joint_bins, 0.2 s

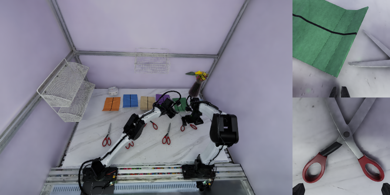R joints -4 100 68 -58 0 -10, 303 -321 49, -1 0 -100, 10 -99 0, 94. L joints -47 159 139 -25 16 8, 429 -232 23, 26 -69 -67, -90 -43 9, 9. Camera -146 67 867, 67 -5 -74, -4 -100 4

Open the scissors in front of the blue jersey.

128 128 128 128 128 128 255 128 129 128 126 128 127 11
